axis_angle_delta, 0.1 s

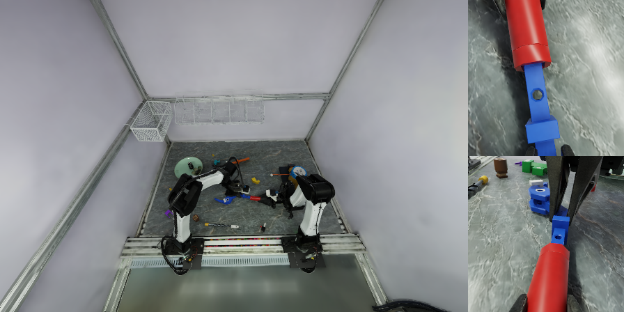R 237 -114 27, 7 99 -15, 100 -6 5, 26. L 262 8 34, -20 -54 -81, -93 37 -2, 15. Camera -108 38 889, 62 0 -78, -2 -100 -1

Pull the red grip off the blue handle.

right position: -0.7 -1.2 -0.1; rotation: 0.31 0.47 -0.82 3.2; gripper: 0.0
left position: 0.6 2.3 -1.2; rotation: 0.89 0.05 0.45 6.5; gripper: 0.0
